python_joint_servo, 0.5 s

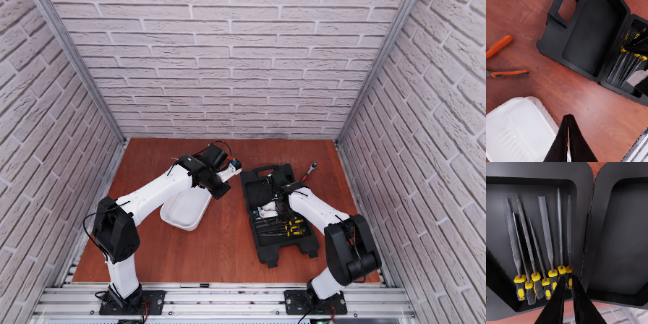R joints 21 92 59 -46 6 -81, 299 -209 59, 21 -3 -98, 96 19 20, 9. L joints -37 109 97 -55 6 14, 350 11 149, 24 -33 -91, -79 -61 1, 0. Camera -104 -48 901, 62 -1 -79, 0 -100 2
right.servo_j([0.367, 1.597, 1.031, -0.807, 0.101, -1.411])
right.gripper.move(0.009)
left.servo_j([-0.653, 1.903, 1.700, -0.958, 0.103, 0.240])
left.gripper.move(0.000)

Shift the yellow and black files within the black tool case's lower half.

right.servo_j([0.366, 1.652, 0.995, -0.710, 0.102, -1.413])
right.gripper.move(0.008)
